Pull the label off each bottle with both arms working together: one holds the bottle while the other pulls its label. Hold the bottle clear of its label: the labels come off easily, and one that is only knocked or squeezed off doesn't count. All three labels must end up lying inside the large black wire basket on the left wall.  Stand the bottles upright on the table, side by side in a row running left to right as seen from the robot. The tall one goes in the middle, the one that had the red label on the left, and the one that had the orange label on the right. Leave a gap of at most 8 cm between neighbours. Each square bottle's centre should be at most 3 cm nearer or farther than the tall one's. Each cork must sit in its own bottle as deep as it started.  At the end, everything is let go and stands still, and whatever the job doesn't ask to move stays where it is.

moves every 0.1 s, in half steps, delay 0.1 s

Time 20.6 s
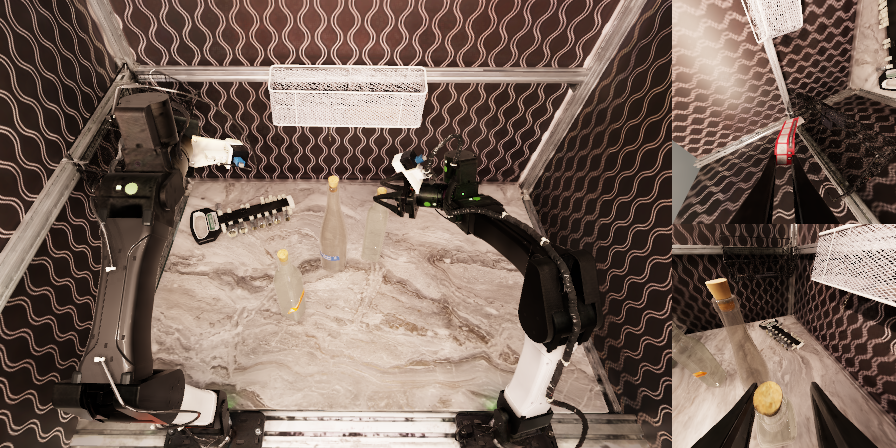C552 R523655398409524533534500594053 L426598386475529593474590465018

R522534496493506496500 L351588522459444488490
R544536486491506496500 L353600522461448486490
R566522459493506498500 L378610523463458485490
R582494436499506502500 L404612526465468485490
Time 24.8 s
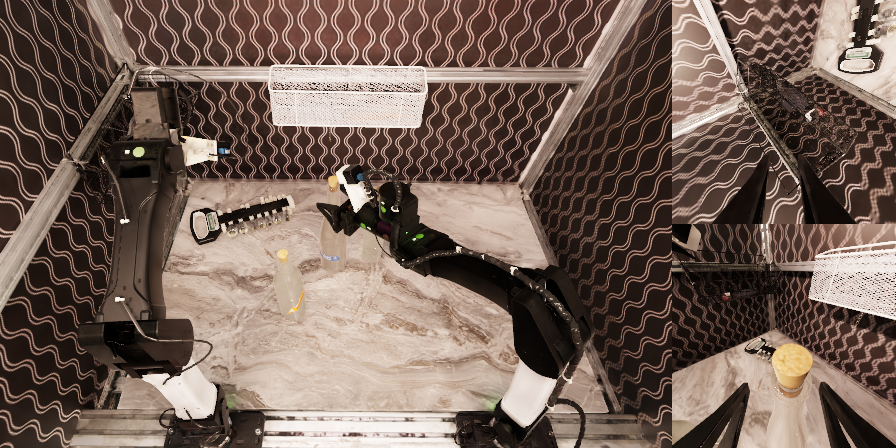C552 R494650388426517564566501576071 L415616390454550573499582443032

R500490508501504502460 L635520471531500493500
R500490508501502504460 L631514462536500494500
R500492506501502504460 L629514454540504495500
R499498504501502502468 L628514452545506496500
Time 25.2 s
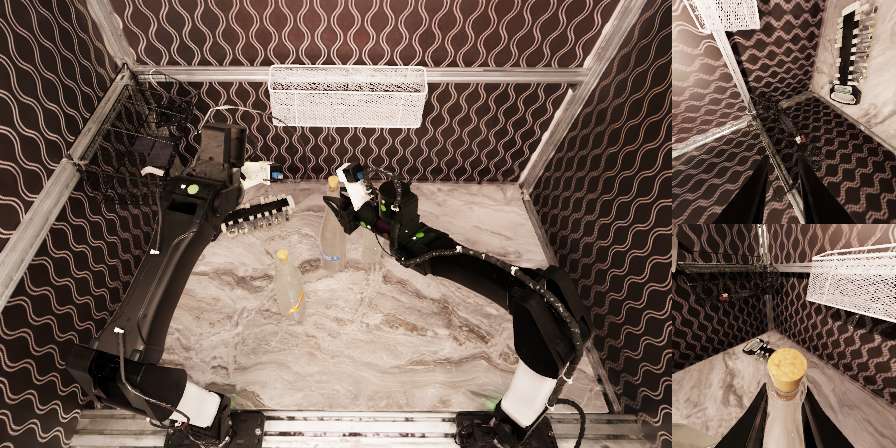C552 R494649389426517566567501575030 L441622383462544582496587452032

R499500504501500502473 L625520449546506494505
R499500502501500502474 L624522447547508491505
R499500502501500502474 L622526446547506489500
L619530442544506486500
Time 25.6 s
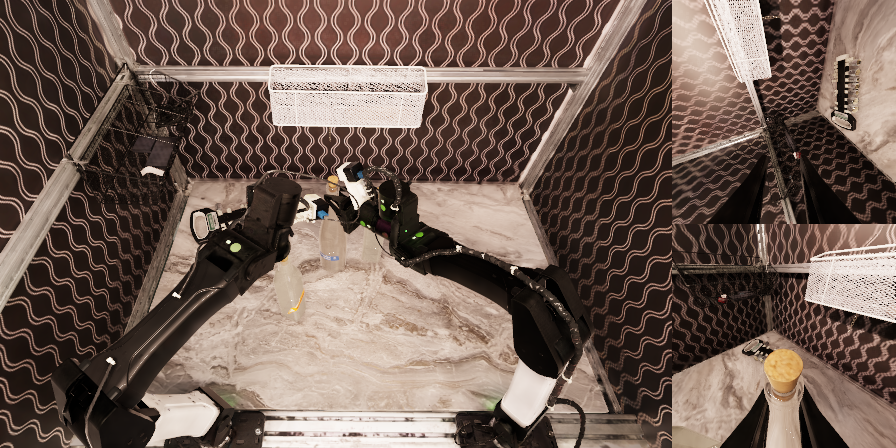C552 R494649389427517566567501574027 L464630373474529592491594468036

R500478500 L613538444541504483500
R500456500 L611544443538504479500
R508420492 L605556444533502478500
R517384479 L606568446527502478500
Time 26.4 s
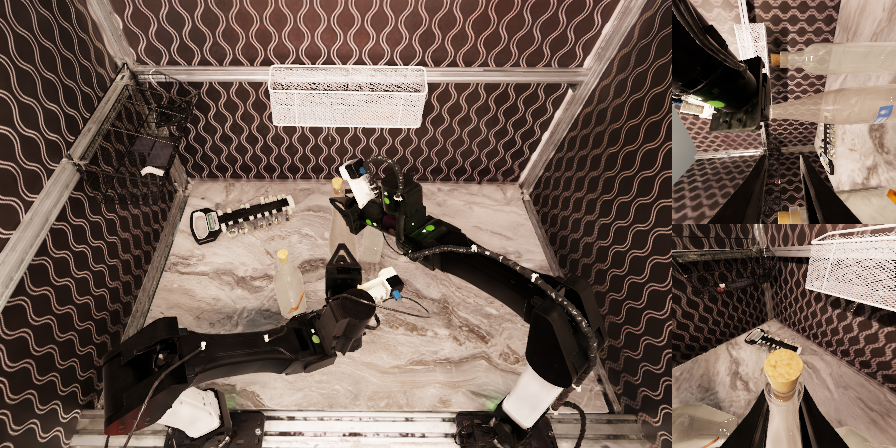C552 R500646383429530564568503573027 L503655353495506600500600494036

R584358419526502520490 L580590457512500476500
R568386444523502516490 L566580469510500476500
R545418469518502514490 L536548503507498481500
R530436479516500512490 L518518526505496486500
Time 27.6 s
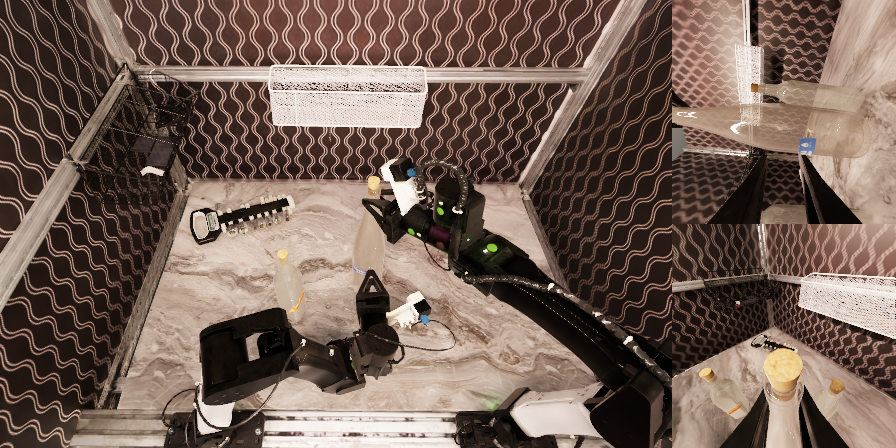C552 R514628369429520567569502573027 L518672350497500600513599500036

R495494505 L502506499
R497506505
R497510505
R497510503
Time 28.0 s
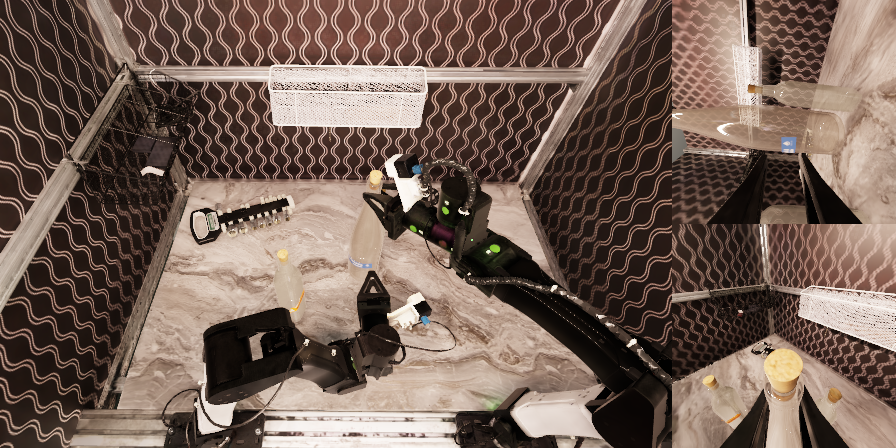C552 R514625369428515567568501573027 L519673350497500600512599500036

R497508503
R499506504
R499506504
R499506504
R499506502
R499506502
hold
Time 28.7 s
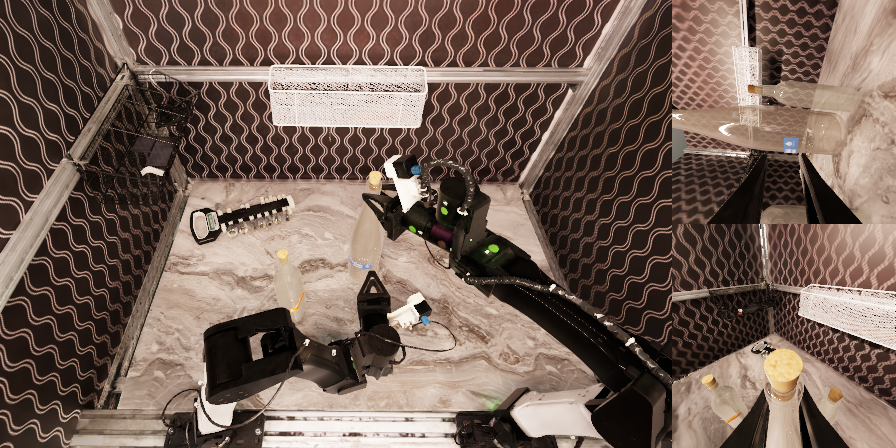C552 R514626369428516567568501573027 L519673350497500600512599500036

hold
hold
L498508515
L495518528502498499500
L497518536
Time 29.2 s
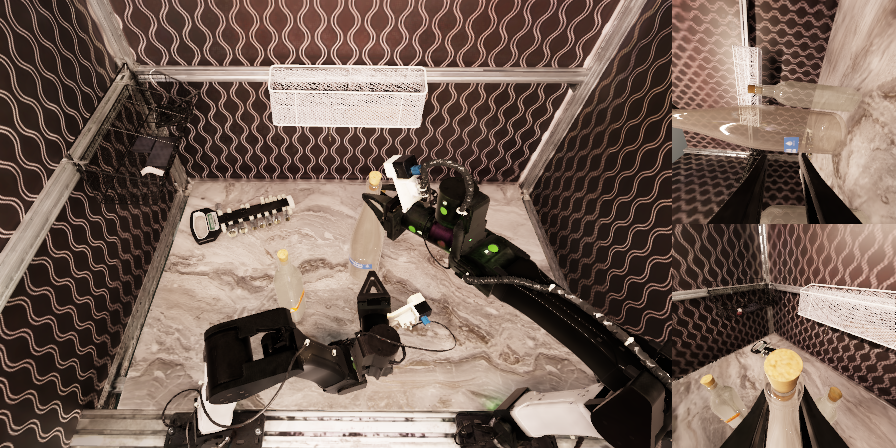C552 R514626369428516568569501573027 L519673351497500600512599500036

L497512540
L501498535
L505492532
L505494519
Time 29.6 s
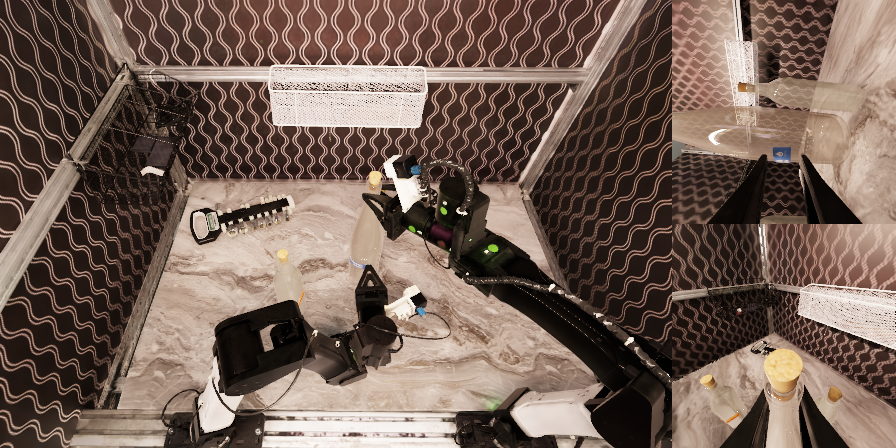C552 R514626369428516568569501573027 L517676356494500600512599501036

L505500511
L505502503
L503502503
L503500503
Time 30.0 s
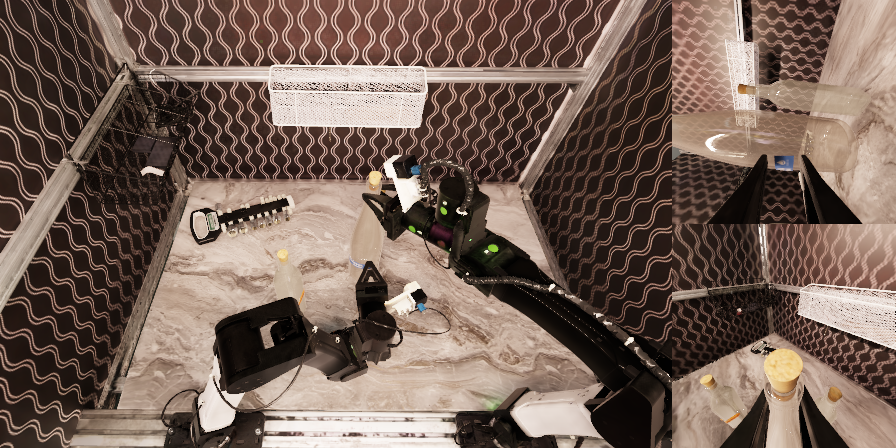C552 R514626369428516568569501573027 L518675358495500600512599501036

hold
hold
hold
hold
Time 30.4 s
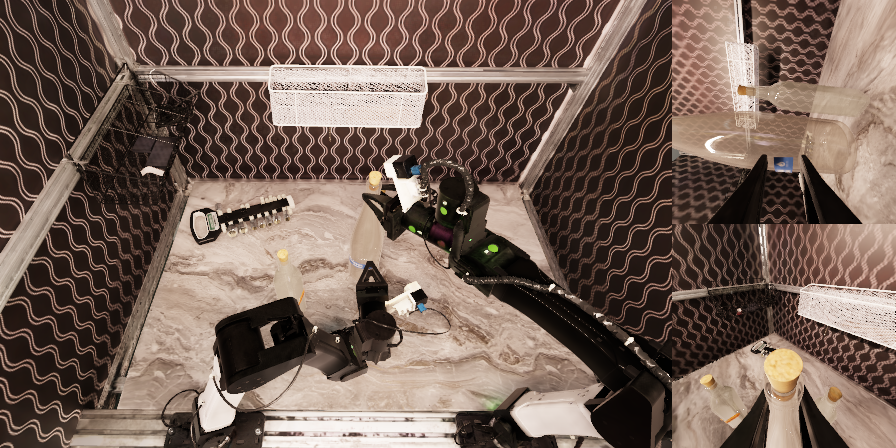C552 R514626369428516568569501573027 L518675358496500600512599501036

hold
hold
L500500500500498500474
L500500500500498500474
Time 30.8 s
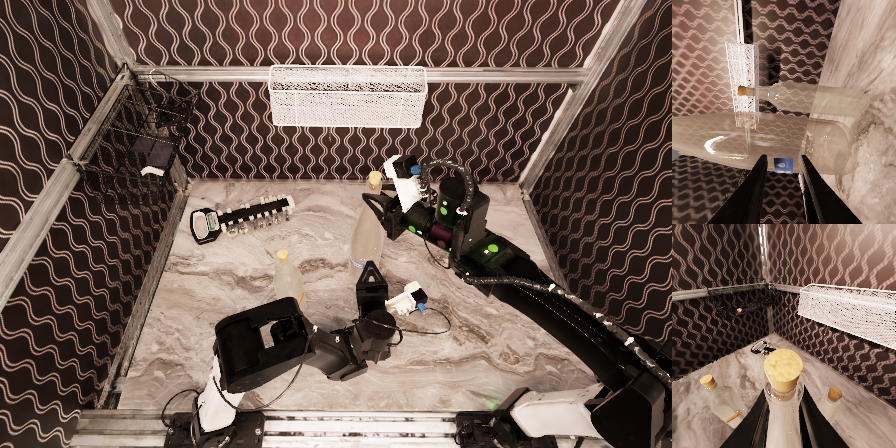C552 R514626369428516568569501573027 L518675358496500600512599501031

L498500499500498500485
L498502499500500500493
L498502499500500500493
L498502499500500500493
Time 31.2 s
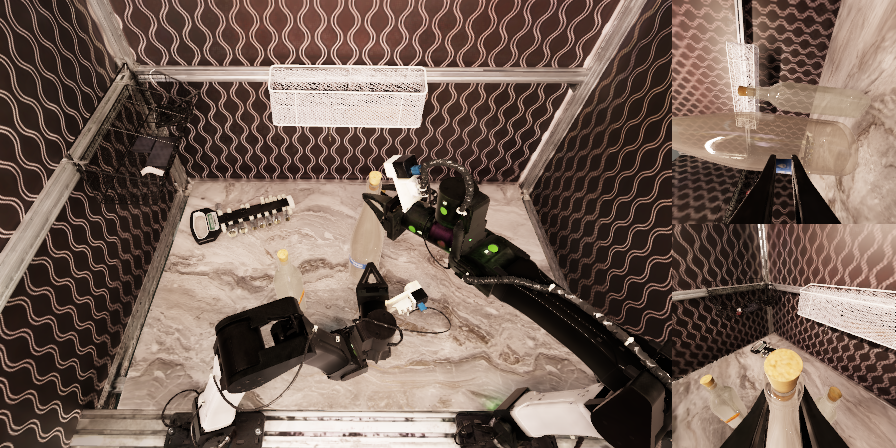C552 R514626369428516568569501572027 L518675359496499600512599501018

L493502489
L486502481
L478502465
L468502453
R502494501 L463498440
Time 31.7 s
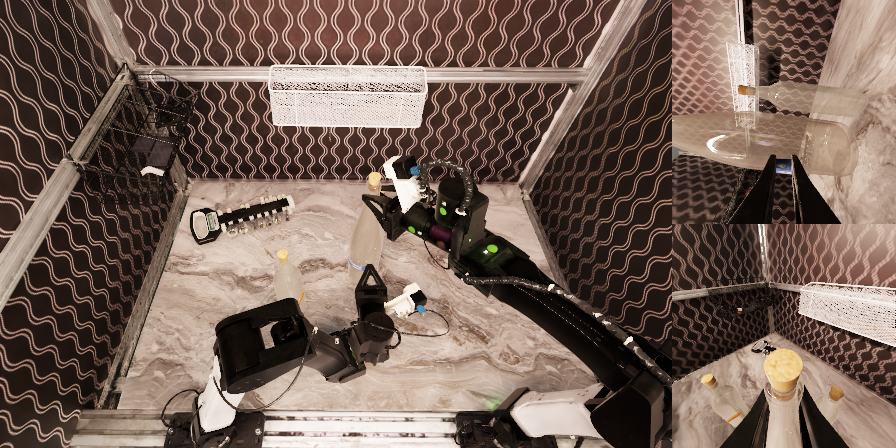C552 R513627369428517567568503573027 L518676357497499600513599501018

R505492505 L461494434
R509490510506504498490 L472494450
R506490507 L478488473
R500490500 L483484490503494495490
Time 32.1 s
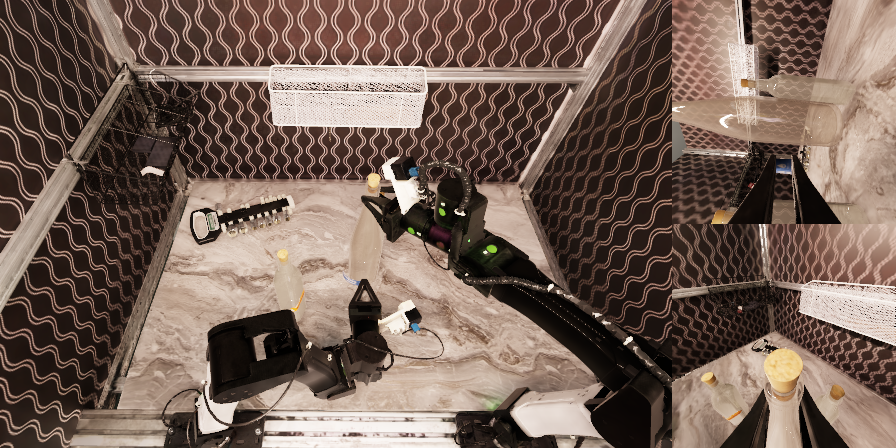C552 R514627369428518567569502573027 L515677349498500600511599500018

R497490497 L486486494
R495490497 L486486494
R495490497 L486490495
R497490497 L489492497
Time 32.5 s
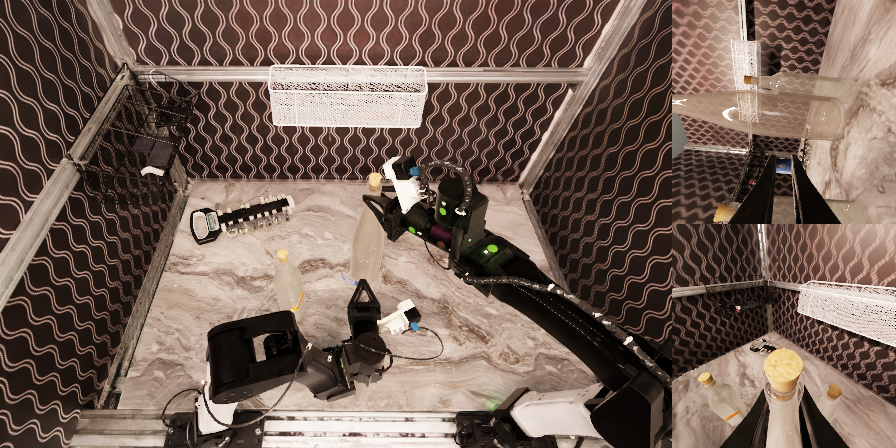C552 R514627369429518568569501572027 L513676348496499600512599502018

R497490497 L493492498
R498490499 L498494499
R498492499
R498492499
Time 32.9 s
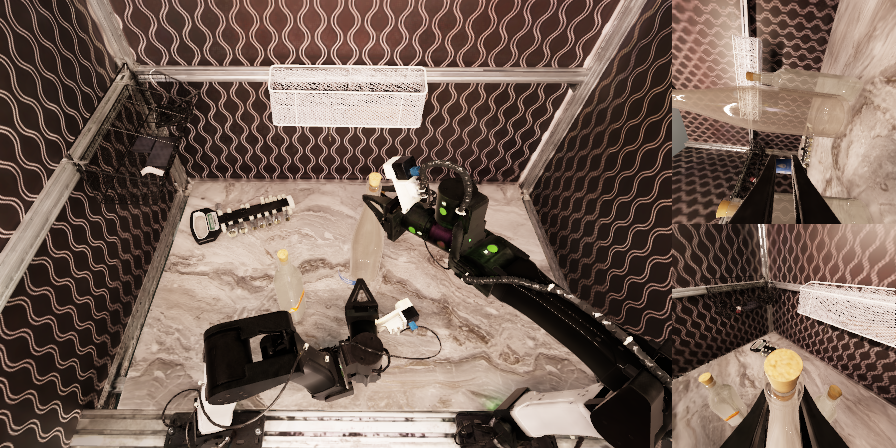C552 R514627369428517568569501573027 L512675348495499600513599502018

R499494498
hold
hold
hold
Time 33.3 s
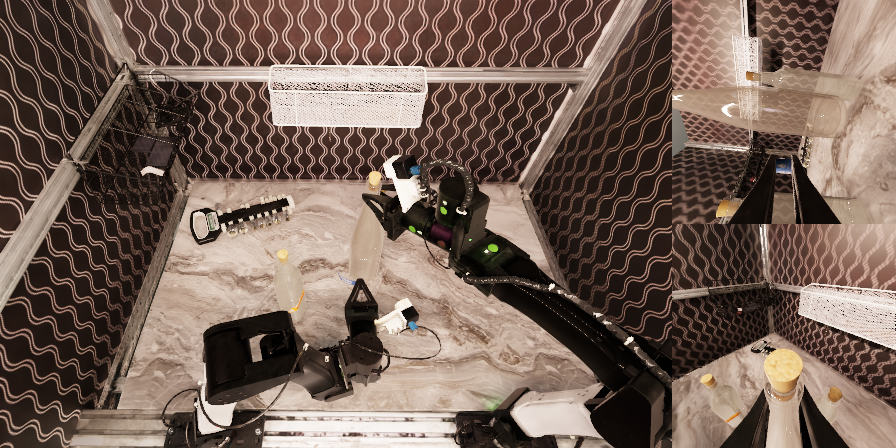C552 R514626369428516567568501573027 L512675348495499600513599502018

hold
R521504502500502500490 L487484506499500498490
R542510503 L475468513499498496490
R579520509499504498490 L451440526497496490490
R608528508499506498490 L437424536496494485490
R625536526499500498490 L420412547495494483490
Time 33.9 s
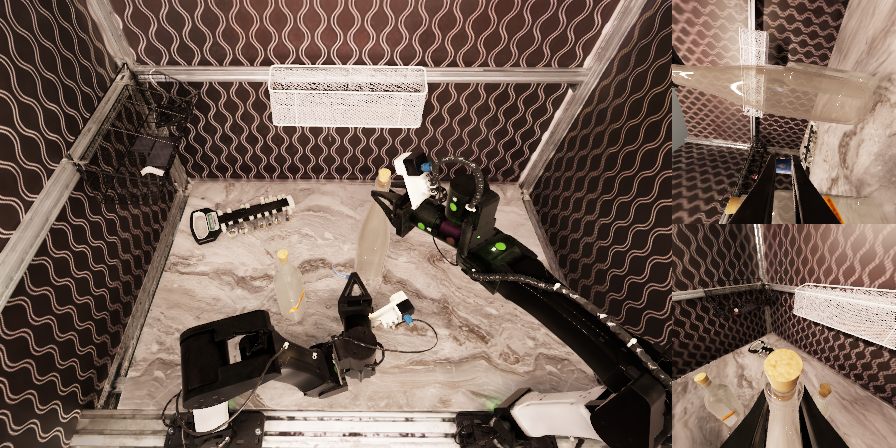C552 R521627372429516569570502571027 L507667349493498600517598503018

R626538544501492498490 L416412550494496485490
R602540576501488496490 L415416554491498488490
R576544597501486496490 L420416555489500489490
R539562595496486495490 L423412559488500487490
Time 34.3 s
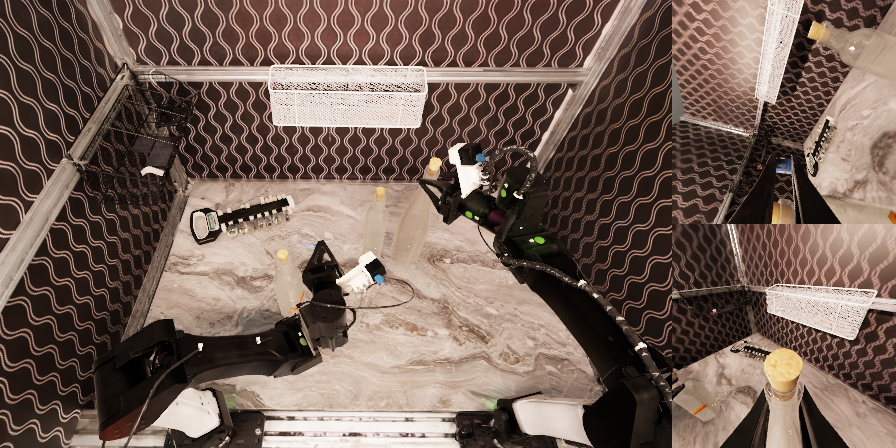C552 R545629384434514574575502566027 L489648357485499599531595506018

R515562579497488497490 L423410560488502485490
R499562535501488498490 L418420564485502483490
R492558508504490499490 L416428565483502482490
R492550494504492499490 L411436568482500480490
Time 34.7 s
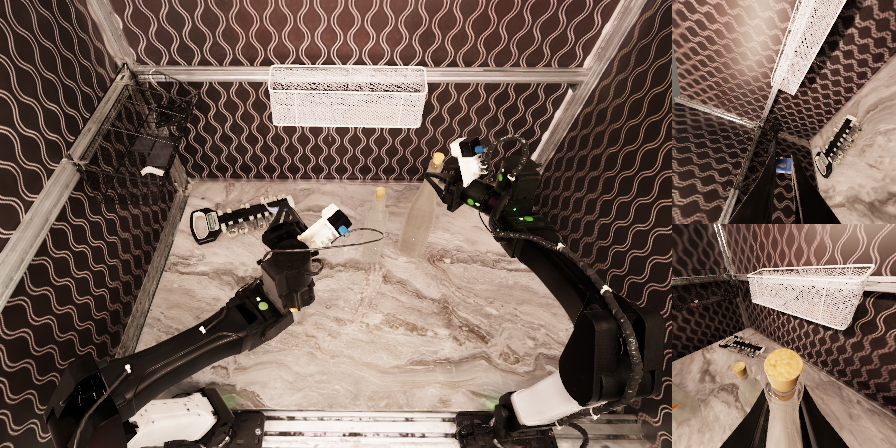C552 R550639397433517572573504568027 L472629367478501598541591508018

R493556489499494498490 L409440570481500476490
R495560491495496497490 L404448574480500472490
R496564493495496497490 L403454578479500470490
R498558494493496498490 L403470585477500469490
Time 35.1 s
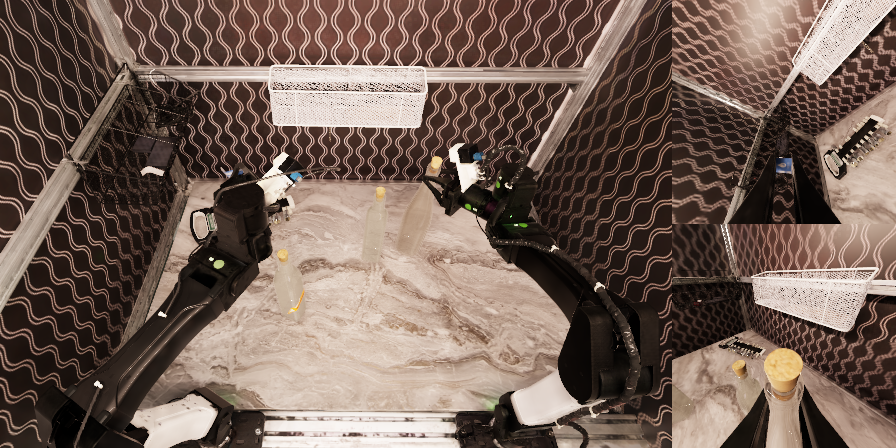C552 R549641397431513571572501569027 L454615376472506596551586510018

R498552494491496498490 L402482587475500468490
R498544492491498496528 L397492584475498463490
R495540491491498496528 L392494582476498459490
R498542492491498496524 L384508575476498451490
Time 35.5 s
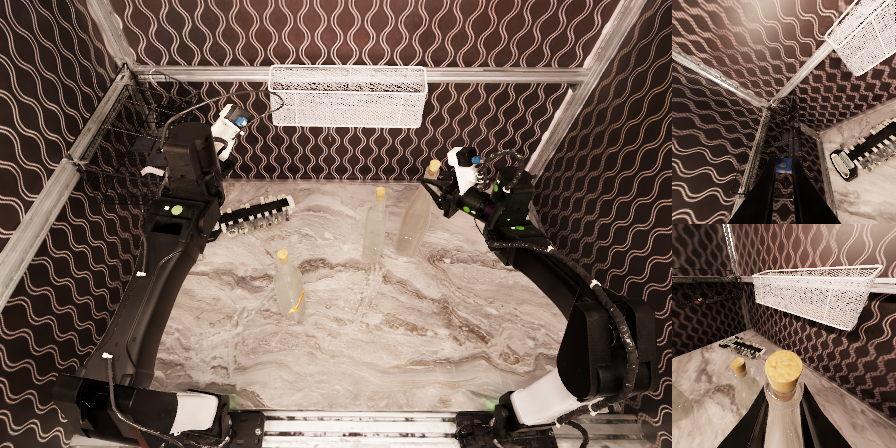C552 R549641397431510571572499570042 L430605390464518592563577510018

R500564492480498495500 L380518570475498447490
R518572474474500495500 L377552552473498439490
R532574458474500495500 L378580540471500431490
R544562426476500496500 L398608528469500432490
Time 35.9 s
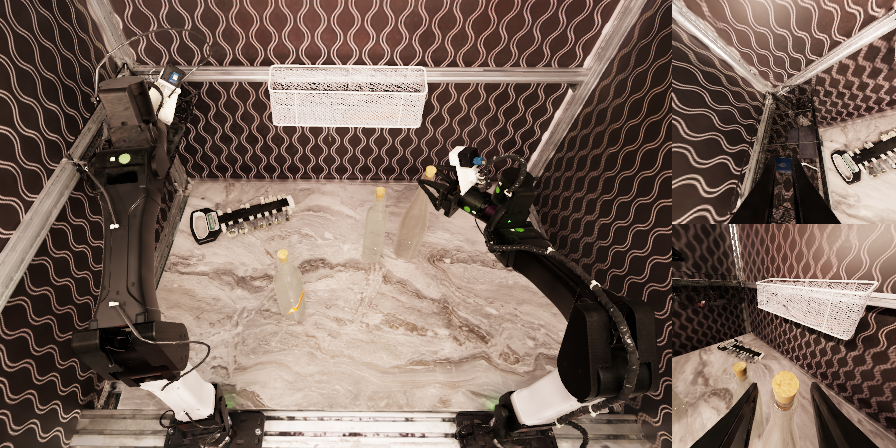C552 R549640397430507571571496571054 L409601399462529588576564511018

R547546400481500499500 L416618527468502436490
R488546381484500500500 L457620533468506451490
R429554376484498502500 L481610536471506462490
R382564387483498505507 L498594532476506473490
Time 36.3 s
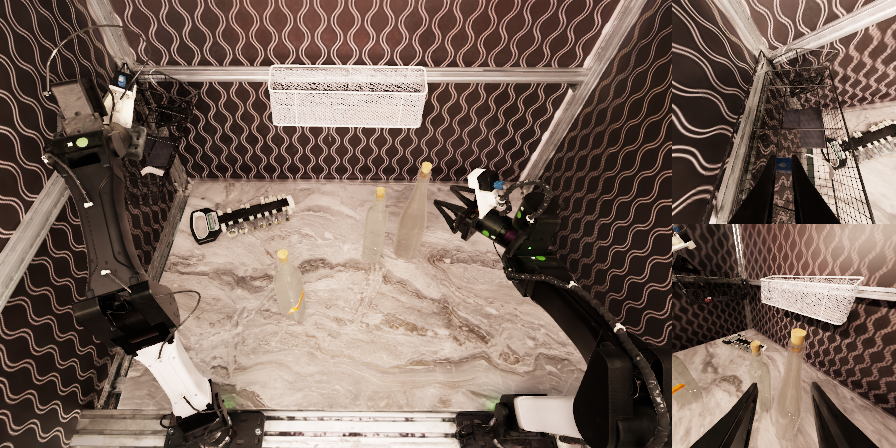C552 R554643380430508571571495570054 L389616403469552580591541508018

R372570403483502505507 L499574527480504481490
R378570428483508505507 L498548517488504487490
R383566443484510502500 L500528515493502491490
R382564454486512502505 L502520508496502493515
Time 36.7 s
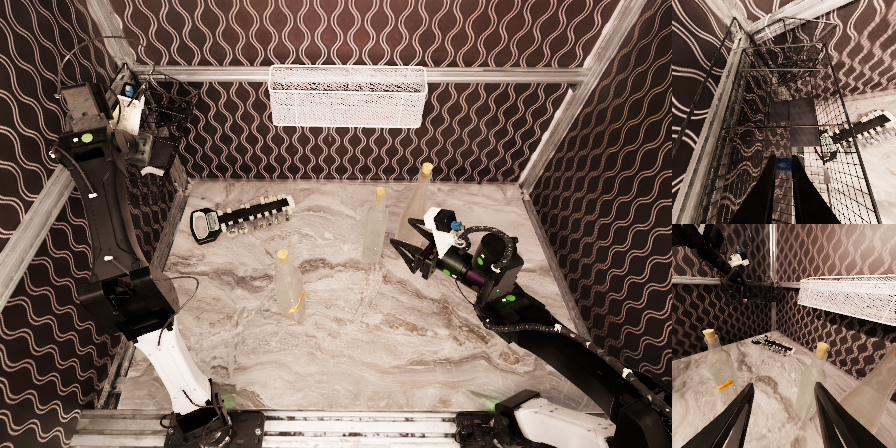C552 R528647360422505563563497578062 L389625406474560575593536503018

R377566459487512499500 L503518510496502493515
R375574462487514497505 L500518508496502493512
R375574462489514497500 L500516508496502493500
R388558469491516498500 L501516510498502494500
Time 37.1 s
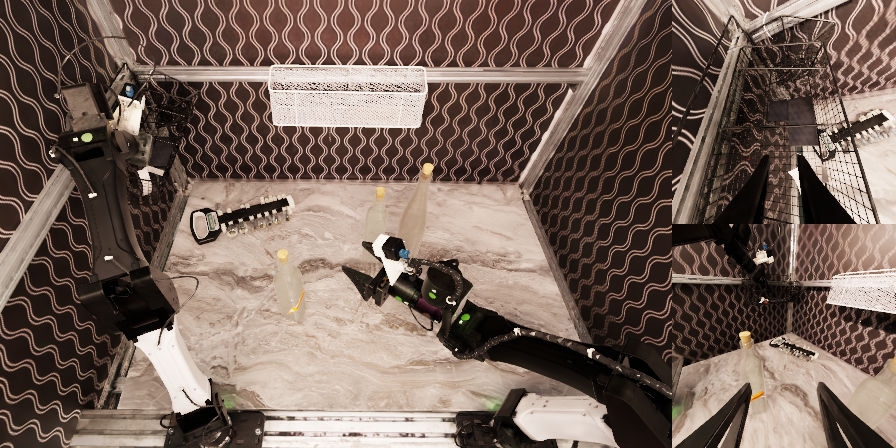C552 R504653347419504559559499581068 L389625406475561575594535502032

R396538475496516499500 L500516506
R424522488496516501500 L501510504
R444522493496516499500 L499508502
R474528503495514497500
